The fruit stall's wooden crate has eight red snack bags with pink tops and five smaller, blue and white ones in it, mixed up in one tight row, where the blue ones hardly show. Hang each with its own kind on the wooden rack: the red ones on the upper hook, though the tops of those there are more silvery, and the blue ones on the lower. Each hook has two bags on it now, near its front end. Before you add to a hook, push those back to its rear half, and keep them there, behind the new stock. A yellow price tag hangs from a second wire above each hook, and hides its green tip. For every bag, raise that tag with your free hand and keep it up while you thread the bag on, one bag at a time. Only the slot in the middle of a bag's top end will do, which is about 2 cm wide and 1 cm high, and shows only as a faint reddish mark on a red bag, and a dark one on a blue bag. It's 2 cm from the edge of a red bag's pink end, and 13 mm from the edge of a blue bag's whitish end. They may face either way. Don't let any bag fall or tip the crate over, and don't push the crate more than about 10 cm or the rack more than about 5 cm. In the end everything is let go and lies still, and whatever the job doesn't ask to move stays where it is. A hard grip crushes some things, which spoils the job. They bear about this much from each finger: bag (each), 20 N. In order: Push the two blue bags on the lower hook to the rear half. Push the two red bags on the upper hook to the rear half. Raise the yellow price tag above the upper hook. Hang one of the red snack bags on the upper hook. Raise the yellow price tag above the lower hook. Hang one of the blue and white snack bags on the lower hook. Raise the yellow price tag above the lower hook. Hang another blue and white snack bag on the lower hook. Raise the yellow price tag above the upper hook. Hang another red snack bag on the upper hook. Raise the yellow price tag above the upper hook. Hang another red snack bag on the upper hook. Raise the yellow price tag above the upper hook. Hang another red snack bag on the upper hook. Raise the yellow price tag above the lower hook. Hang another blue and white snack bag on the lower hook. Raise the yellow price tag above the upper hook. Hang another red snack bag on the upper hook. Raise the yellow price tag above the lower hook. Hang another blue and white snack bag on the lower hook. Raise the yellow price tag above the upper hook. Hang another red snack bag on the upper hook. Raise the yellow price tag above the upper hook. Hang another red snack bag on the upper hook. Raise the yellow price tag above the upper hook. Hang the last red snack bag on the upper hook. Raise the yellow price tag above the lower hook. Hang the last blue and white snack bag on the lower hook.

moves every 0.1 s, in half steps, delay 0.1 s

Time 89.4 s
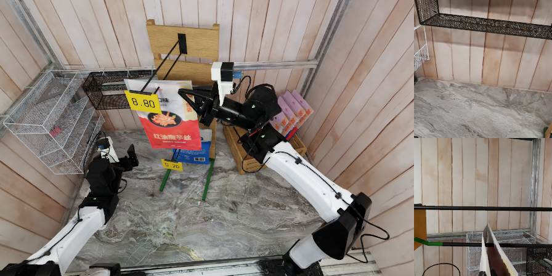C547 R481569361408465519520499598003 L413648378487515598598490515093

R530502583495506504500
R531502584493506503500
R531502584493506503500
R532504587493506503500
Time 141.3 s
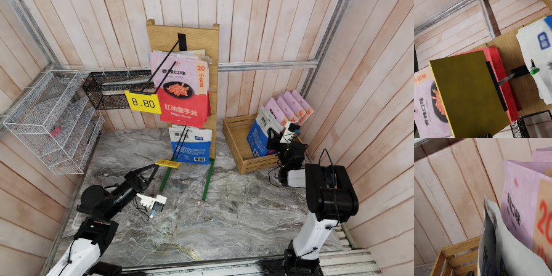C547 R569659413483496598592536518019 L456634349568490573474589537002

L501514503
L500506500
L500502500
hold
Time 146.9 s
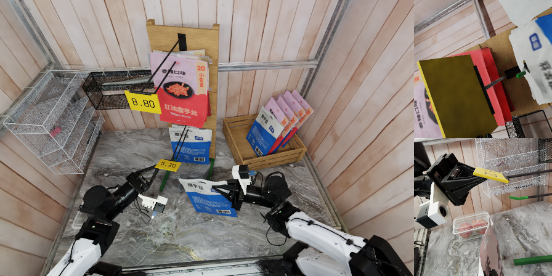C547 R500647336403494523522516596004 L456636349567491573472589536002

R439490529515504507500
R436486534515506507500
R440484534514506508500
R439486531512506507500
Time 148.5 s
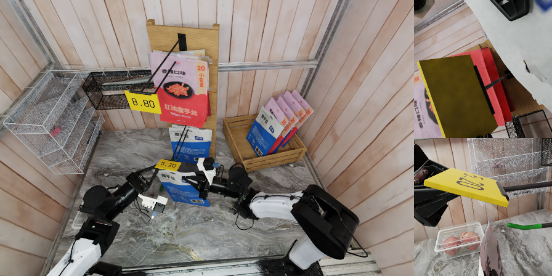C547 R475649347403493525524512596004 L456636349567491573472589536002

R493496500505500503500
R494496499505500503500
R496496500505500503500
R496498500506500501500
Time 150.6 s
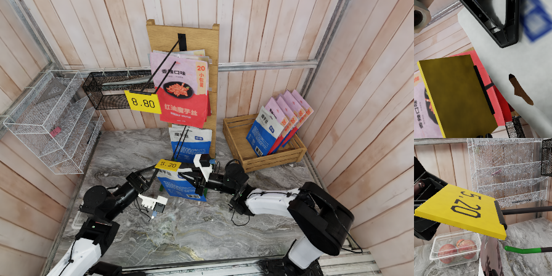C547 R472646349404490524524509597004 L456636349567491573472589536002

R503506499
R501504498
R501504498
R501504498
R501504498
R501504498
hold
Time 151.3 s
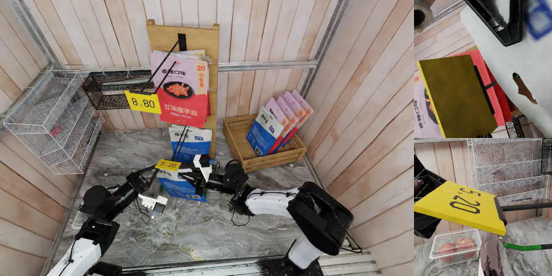C547 R472647349404491525524509597004 L456636349567491573472589536002

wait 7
R502496504500502500500
R507496509
R507496511500504500500
R510496515
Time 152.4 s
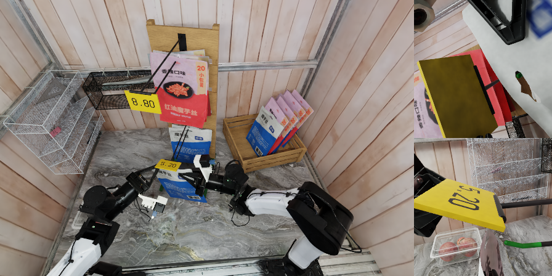C547 R472647349404491525524510597004 L456636349567491573472589536002

R511496516500506500500
R510496515
R510496515
R511496516500506500500
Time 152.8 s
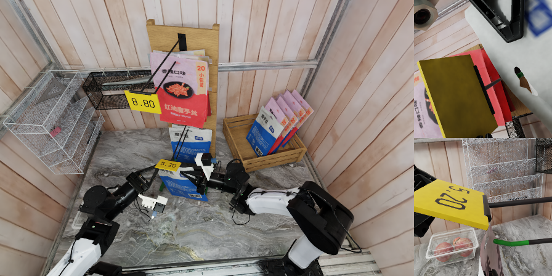C547 R473647351404491527526510596004 L456636349567491573472589536002

R511496516
R511498513
R512500514500506500500
R512502514
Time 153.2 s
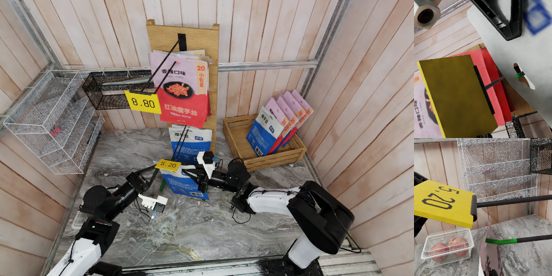C547 R475647354405491529528510595004 L456636349567491573472589536002

R512502514
R514500515501506498500
R512500514
R508502507
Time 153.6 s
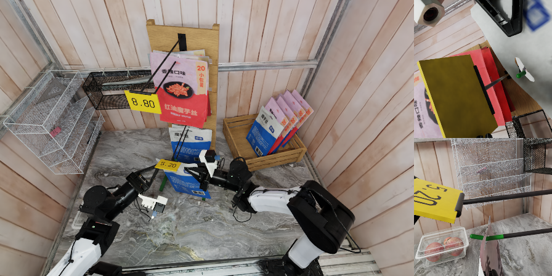C547 R477648356405491531530510595004 L456636349567491573472589536002

R505500503
hold
hold
hold
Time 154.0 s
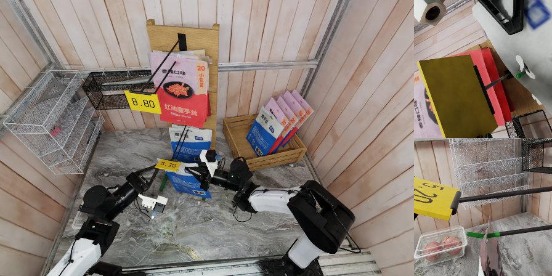C547 R477648356406492532531511594004 L456636349567491573472589536002

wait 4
R503498523500494500500 L501506503497508501500
R504498544502488501500 L502512504494514499500
R506496569502486501500 L504514505494520499500
R500496574501484503500 L505512503495524497500
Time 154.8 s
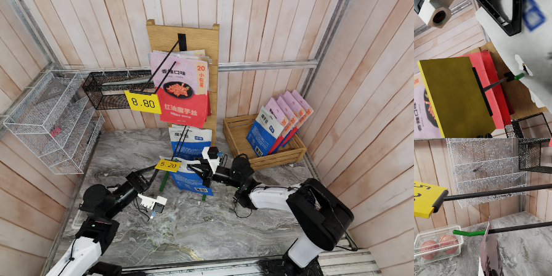C547 R479649361405492531531510595004 L456637350570493571473590535002

R502498574501484503500 L506510501495526497500
R505496570498486503500 L507506497496528495500
R509496575498488503500 L508502495498528496500
R510498576498490503500 L508506498498528496500
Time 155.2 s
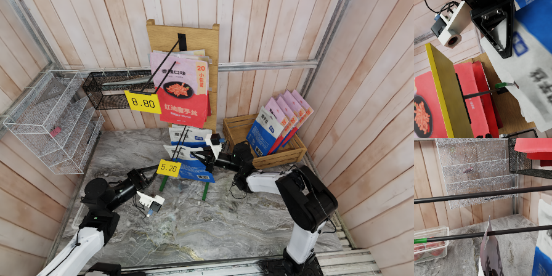C547 R482649375404491528528509596004 L456641352577496564478592533002

R504500551497492501500 L507504497499520497500
R503504553496492500500 L507506500499518497500
R506504560496492500500 L505506503498518499500
R501506552495494501500 L502506504498514499500
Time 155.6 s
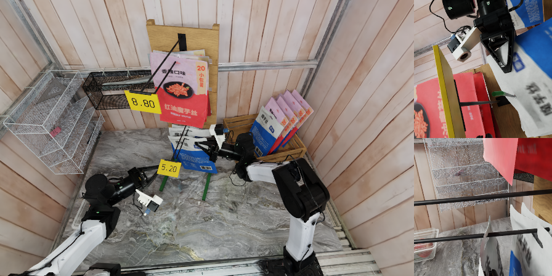C547 R484648386404490527526508596004 L457643353583496556483593533002

R499512532493496500516 L502512513498510499500
R495512509493496500516 L504516516498510499500
R491508504493496500509 L501524529497508501500
R491508504493496500500 L497526536
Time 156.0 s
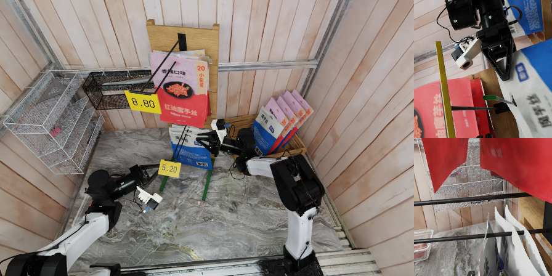C547 R486648391404490527526508596018 L458645356586496551485593533002

R518508497493496500500 L488518528
R548508489496498500500 L479512520
R569510483 L477508512
R587504480496504500500 L471506501
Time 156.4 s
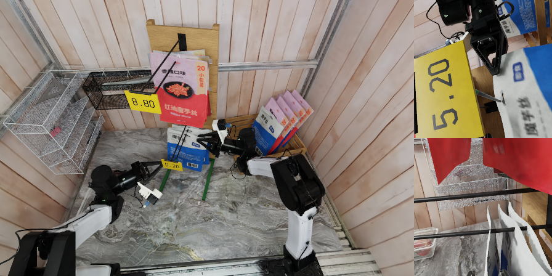C547 R489650390404491525524511597019 L456648361586496550485593533002

R590482475501508503500 L467506492
R573470471504506505500 L469506489496502500500
R573472479504516505500 L469506477495502501500
R578482486500526504500 L468506467495504501500
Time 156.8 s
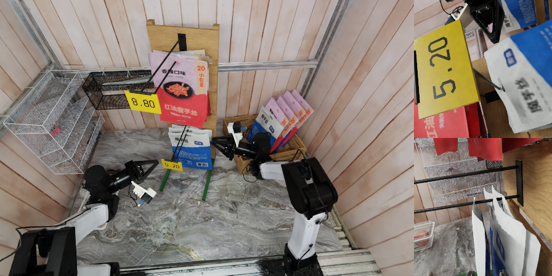C547 R503651389405492531530514594019 L451647361586496551484593535002

R564488490498526503500 L475508468493502500500
R571486498499532506500 L487518476491504499500
R576486506499540506500 L499524483488504497500
R565492504497534505500 L500526488488502497500
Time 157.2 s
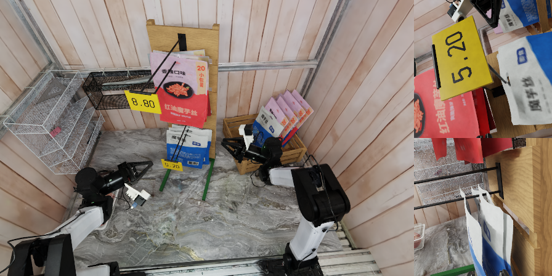C547 R513651387410492542540516590019 L448645358587495550484591537002

R575488507497538505500 L498524492488500497500
R581488509496542507500 L497522493489500498500
R570492504495536504500 L497522493489500498500
R576494506494538506500 L498518496491498499500
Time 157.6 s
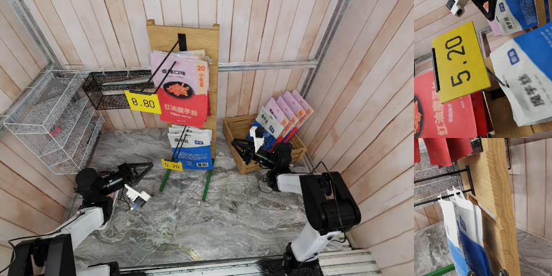C547 R524651388419492557555520581019 L448646357587496549484592536002

R582496507492542505500 L499512497492498498500
R570504504491536504500 L498506499
R577504504491540504500
R583506505490542505500
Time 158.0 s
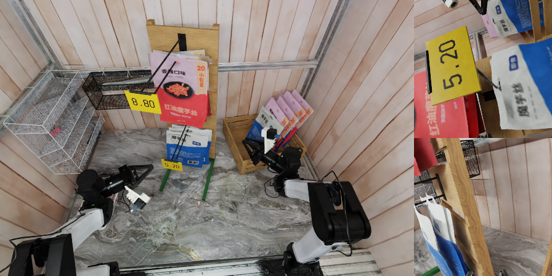C547 R535650389430492571568522570019 L447648357587497549485594532002

R571510503490536505500
R579508505490540505500
R584508504488542504500
R570508500491534504500
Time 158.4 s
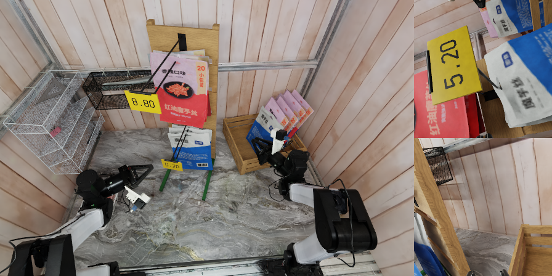C547 R545651390443494582579526556019 L447648357587497550485594532002

R581510502491538504500
R584516504490540505500
R570518500490534505500
R576518506494536506500
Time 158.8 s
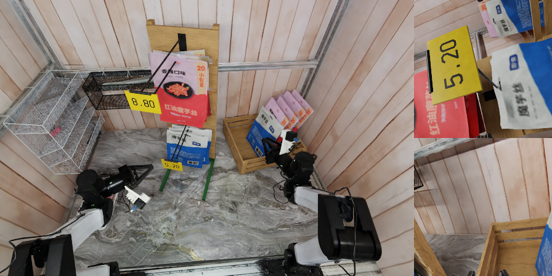C547 R557652391459497591587529541019 L447648357587497550485594532002

R576520509497534505500
R569518509497530505500
R561524515500526504500
R546522521503520502500
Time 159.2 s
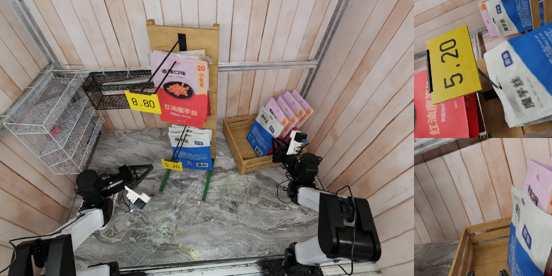C547 R567654393472498596591531527019 L447648357587497550485594532002

R542520523506516501500
R539508521509514501500
R530490513512510500500
R521476515512508500500
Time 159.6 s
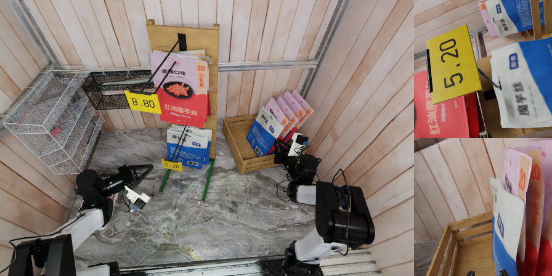C547 R572661396478500598592533520019 L447648357587497550485594532002

R516474516512506500500
R514480520509506501500
R514488520507506500500
R514492520504506500500
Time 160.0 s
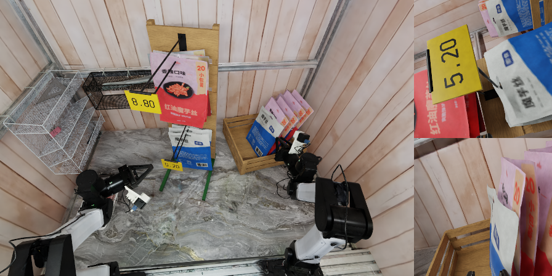C547 R573659399479497598592532520019 L447648357587497550485593532002

R514488520505506499500
R511488516504504500500
R510490511504504500500
R509494505
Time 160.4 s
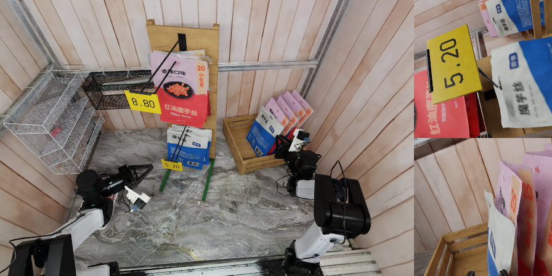C547 R574659401480496598593532520019 L447648357587497550485593532002

R508496502
R508494502
R508494502
R508494502
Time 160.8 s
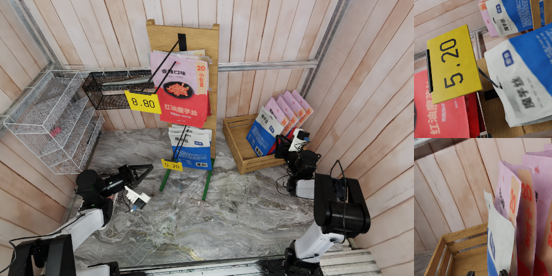C547 R574659401480496598593532520019 L447648357587497550485593532002

R506494501
R506494501
R504496500
hold
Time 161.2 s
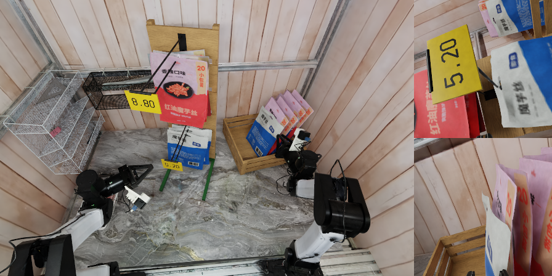C547 R575658402482495598593532519019 L447648357587497550485593532002

hold
hold
hold
hold
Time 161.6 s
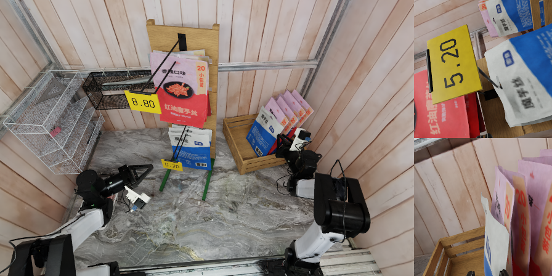C547 R575658402482495598593532519019 L447648357587497550485593532002

hold
hold
hold
hold
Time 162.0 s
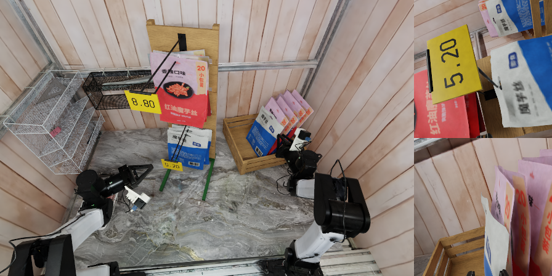C547 R575658402482495598593532519019 L447648357587497550485593532002

hold
hold
hold
hold
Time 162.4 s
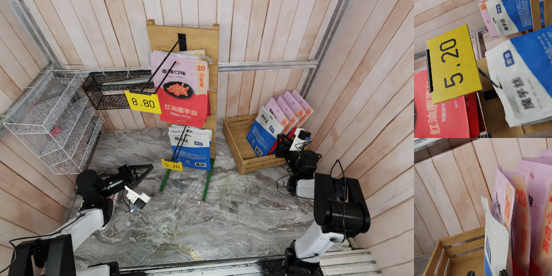C547 R575658402482495598593532519019 L447648357587497550485593532002

hold
hold
hold
hold
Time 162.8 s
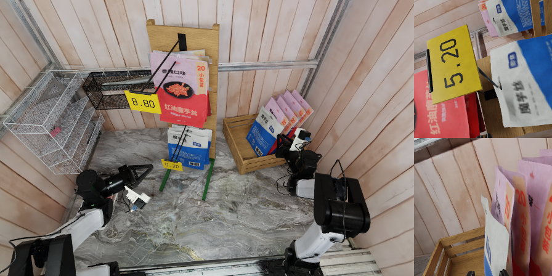C547 R575658402482495598593532519019 L447648357587497550485593532002

hold
hold
hold
hold
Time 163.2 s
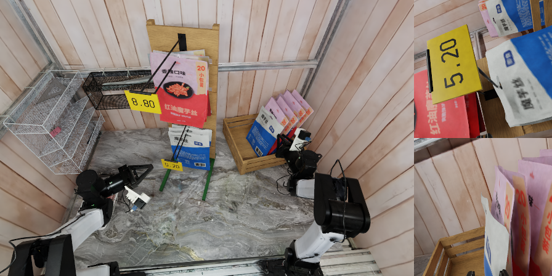C547 R575658402482495598593532519019 L447648357587497550485593532002

hold
hold
hold
hold
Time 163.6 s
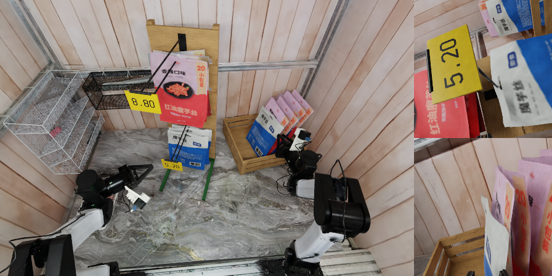C547 R575658402482495598593532519019 L447648357587497550485593532002

hold
hold
hold
hold
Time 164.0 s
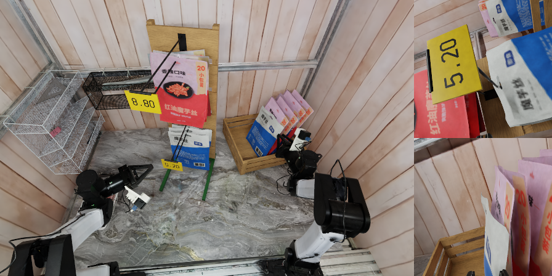C547 R575658402482495598593532519019 L447648357587497550485593532002

hold
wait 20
R497514501497500501500
R495524501495500501500
R493532503492498502500
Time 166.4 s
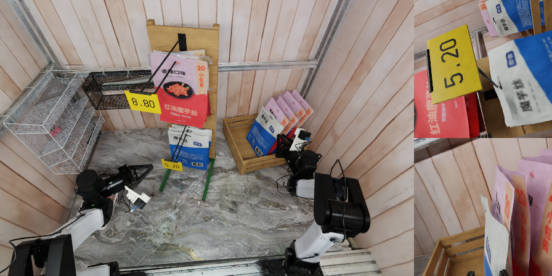C547 R575658402482495598593532519019 L447648357587497550485593532002

R495526501493498500500
R494522499
R494522499495498501500
R492526498495498501500
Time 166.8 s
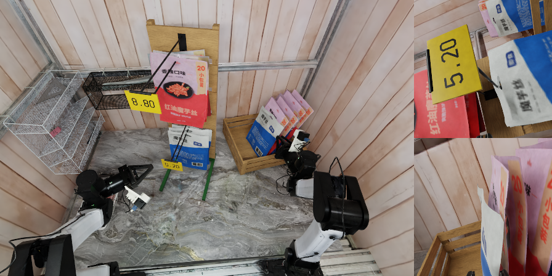C547 R575661402482498598593533518019 L447648357587497550485593532002

R492526498493498500500
R492526498493498500500
R492524498495500501500
R495522497
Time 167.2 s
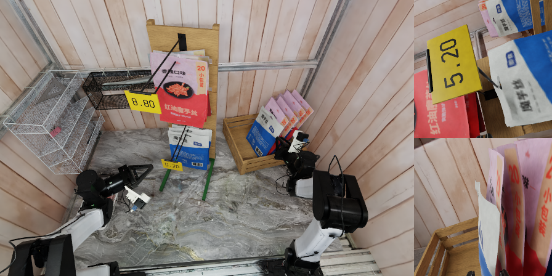C547 R576664402482500598593534517019 L447648357587497550485593532002

R493518496
R491512495
R493510496
R493510496
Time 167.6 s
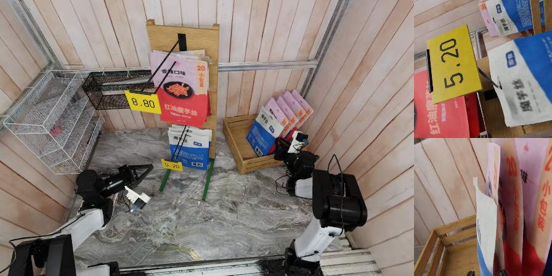C547 R575665402482501598592534517019 L447648357587497550485593532002

R493508496
R494504499
hold
R502496501
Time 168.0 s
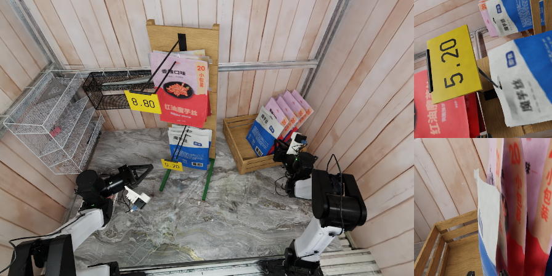C547 R574667402481503598592535517019 L447648357587497550485593532002

R502494501
R502496501
hold
hold
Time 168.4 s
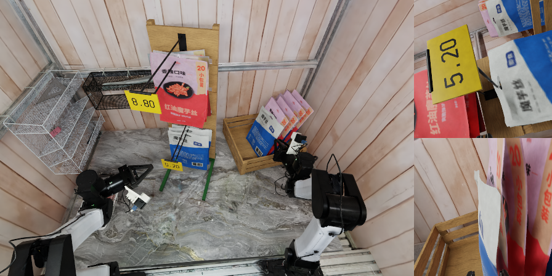C547 R574666402481502598592535517019 L447648357587497550485593532002

hold
hold
R503500507500500500495 L516498512
R504502512500500500495 L532496521
R505500519 L543494533
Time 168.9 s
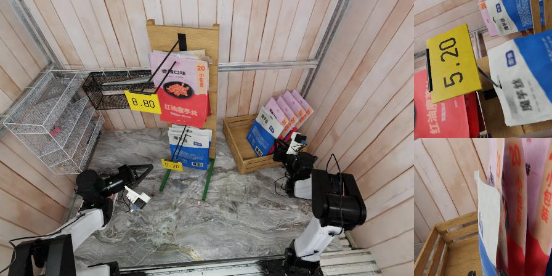C547 R574667402481502598592535517016 L448648357586497550485594532002

R506492525 L548490540
R507484527 L542488544
R507486527 L540488542
R505490526503500499500 L537490536
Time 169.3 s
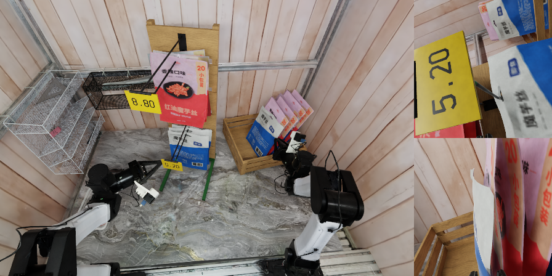C547 R575668405481502598592535517015 L455648362587497549486594531002

R505494526 L536490533
R496492519503498499500 L519490507
R487490511503496499500 L504490481
R478486506503494499500 L492486458
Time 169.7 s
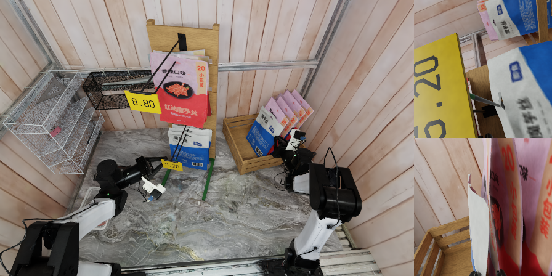C547 R576667408482502598592534517015 L460647364586498550485594530002

R472484504503492499500 L492482444506500501500
R473474510505494499505 L492476444506502501500
R477462514509498501505 L491478448
R484450523512502500500 L494480459503498499500
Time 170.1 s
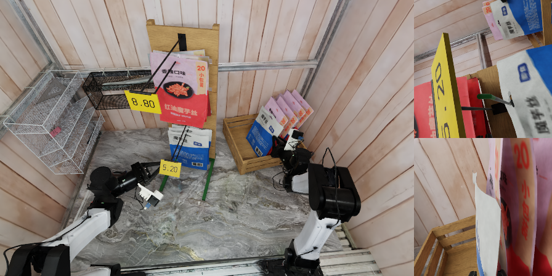C547 R573667408480501598592534518017 L458644357586496551485593533002

R493442531513506501500 L497484466502496501500
R498448538509506501500 L499490478502492501500
R498462538506504501500 L501492487502490501500
R497480536 L500496493502488501500
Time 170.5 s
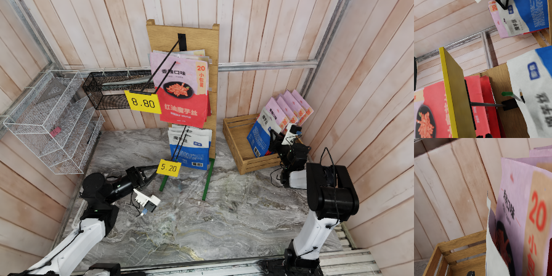C547 R571660412481495598592533519019 L457640351585494553484592535002

R497498524 L500496496502486501500
R498506515 L503492495503482502500
R499504509 L503490495505480503500
R499500509 L500490496507478504500
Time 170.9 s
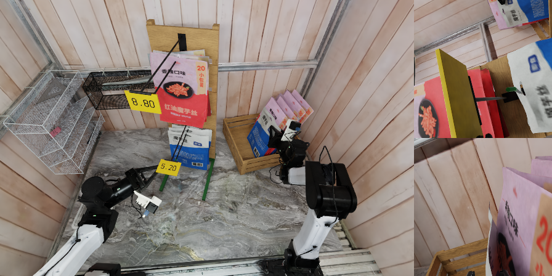C547 R571658415482494598592533519019 L457639350581494559482592534002

R499498509 L497492501507476504500
R499498506 L496494502507476504500
L496492502507476504500
L495490501508474502500
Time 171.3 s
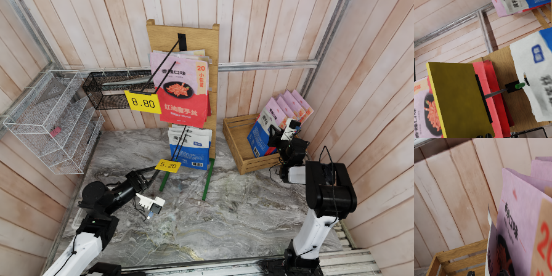C547 R571658416482495598592533519019 L457637349575493566478591535002

L495494501505480503500
L495498504503486502500
L494500506503492502500
hold
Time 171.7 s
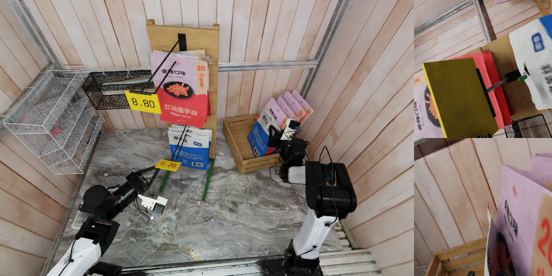C547 R571659416482495598592534518019 L457636349569492572474590535002

hold
L503496499
L503496499
L504496498
